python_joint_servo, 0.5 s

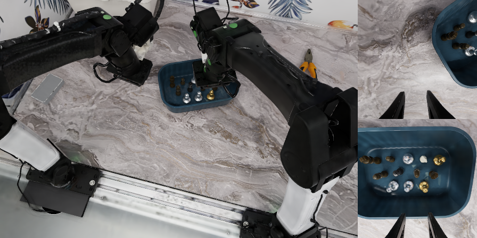R joints 41 113 97 -61 4 15, 337 -37 120, 21 9 -97, 41 -91 1, 30. L joints -29 92 72 -59 -5 -18, 296 167 123, 20 0 -98, -15 -99 -3, 32. Camera -49 -50 722, 39 11 -92, 25 -97 -1
right.servo_j([0.709, 1.964, 1.689, -1.060, 0.078, 0.269])
right.gripper.move(0.030)
left.servo_j([-0.500, 1.600, 1.251, -1.025, -0.096, -0.321])
left.gripper.move(0.032)

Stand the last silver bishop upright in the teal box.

right.servo_j([0.581, 1.688, 1.433, -1.076, 0.035, 0.127])
right.gripper.move(0.044)
left.servo_j([-0.498, 1.581, 1.254, -1.020, -0.079, -0.313])
